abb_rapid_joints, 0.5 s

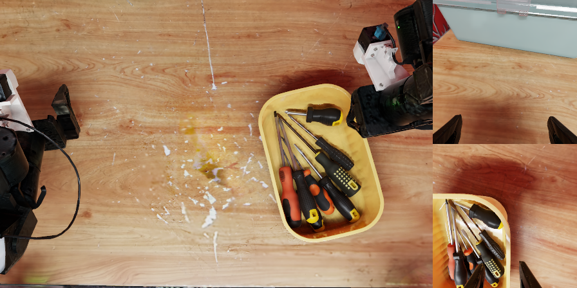R joints 12 99 76 -64 -11 -3, 315 -222 99, 4 18 -98, 23 -96 -16, 36. L joints -6 81 16 38 -12 -7, 351 302 73, 89 11 -45, 13 -99 1, 94. Camera 159 4 757, 17 0 -99, 1 -100 0
T_ROB_R: MoveAbsJ [11.6,99.1,76.2,-63.6,-10.5,-2.7], vmax, fine, tool0;
T_ROB_R: g_MoveTo 35.8;
T_ROB_L: MoveAbsJ [-6.0,80.8,15.8,38.2,-12.3,-7.5], vmax, fine, tool0;
T_ROB_L: g_MoveTo 93.6;

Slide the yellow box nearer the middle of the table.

T_ROB_R: MoveAbsJ [12.5,102.3,73.6,-58.6,-10.7,-5.6], vmax, fine, tool0;
T_ROB_R: g_MoveTo 28.4;
